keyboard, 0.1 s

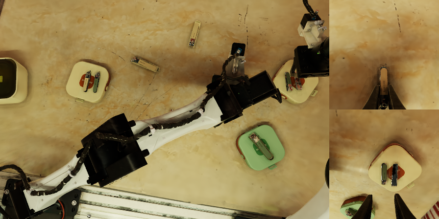R 348 659 219, -1 100 -1, 100 1 6, 32. L 190 740 225, 22 79 57, 97 -15 -17, 11. Camera 767, 0 98 18, 100 0 0

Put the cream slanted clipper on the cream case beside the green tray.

L> a16 r3 s1 x11
